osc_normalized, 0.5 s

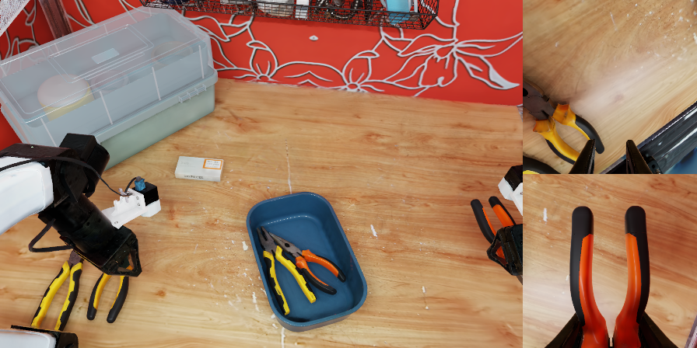R 260 -346 138, 39 12 -91, 32 -95 1, 46. L 181 250 82, -2 -32 -95, -46 -84 30, 30. Camera -109 1 724, 62 7 -78, 13 -99 1

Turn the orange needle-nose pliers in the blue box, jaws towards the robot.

[0.000, 0.000, 0.000, 0.000, 0.000, 0.000, 0.95, 0.094, -0.347, 0.076, 0.022, -0.093, -0.360, 0.37]
